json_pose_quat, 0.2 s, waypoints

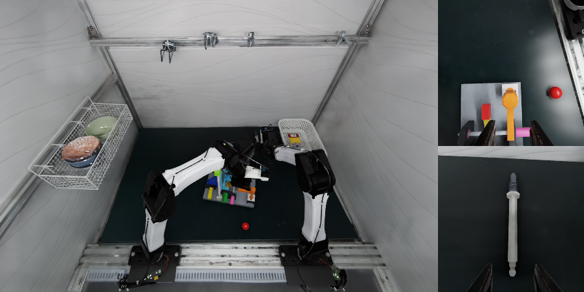R 541 -203 58, 72 3 -69, 4 -100 1, 39. L 228 -81 181, -12 -48 -87, -97 22 1, 36. Camera -134 37 862, 65 1 -76, 0 -100 -1
{"right": {"position": [0.541, -0.203, 0.058], "rotation": [0.005, -0.919, -0.022, -0.393], "gripper": 0.039}, "left": {"position": [0.228, -0.081, 0.181], "rotation": [0.204, 0.604, -0.755, 0.157], "gripper": 0.036}}

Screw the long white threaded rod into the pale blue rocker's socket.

{"right": {"position": [0.541, -0.203, 0.055], "rotation": [0.006, -0.920, -0.020, -0.391]}, "left": {"rotation": [0.205, 0.603, -0.755, 0.157]}}
